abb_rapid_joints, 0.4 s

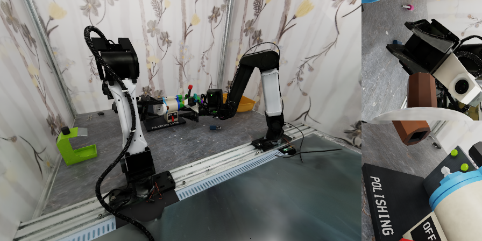R joints 43 110 31 69 -11 -41, 304 29 96, 57 81 -17, 70 -36 62, 33. L joints 2 103 62 -63 77 19, 278 152 148, -5 -97 -24, -8 -24 97, 63. Camera -328 326 430, 80 -37 -48, -42 -91 0
T_ROB_R: MoveAbsJ [42.9,109.7,30.8,69.5,-11.4,-40.6], vmax, fine, tool0;
T_ROB_R: g_MoveTo 32.7;
T_ROB_L: MoveAbsJ [2.2,103.1,62.0,-63.5,76.6,19.1], vmax, fine, tool0;
T_ROB_L: g_MoveTo 63.1;

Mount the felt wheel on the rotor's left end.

T_ROB_R: MoveAbsJ [43.1,110.1,30.4,68.7,-11.8,-40.7], vmax, fine, tool0;
T_ROB_R: g_MoveTo 33.8;
T_ROB_L: MoveAbsJ [2.8,103.2,61.6,-59.2,77.8,84.1], vmax, fine, tool0;
T_ROB_L: g_MoveTo 22.7;
